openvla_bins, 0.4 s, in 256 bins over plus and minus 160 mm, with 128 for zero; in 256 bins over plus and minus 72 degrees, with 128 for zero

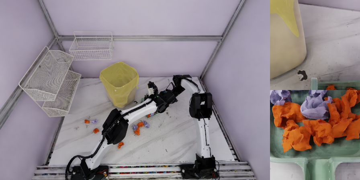R 216 92 1024, -59 63 50, -33 -75 57, 24. L 80 41 903, -33 -30 90, 94 -19 28, 8. Camera 893, 1 -63 -77

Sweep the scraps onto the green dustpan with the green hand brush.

128 128 128 128 128 128 0 104 123 106 126 128 129 0
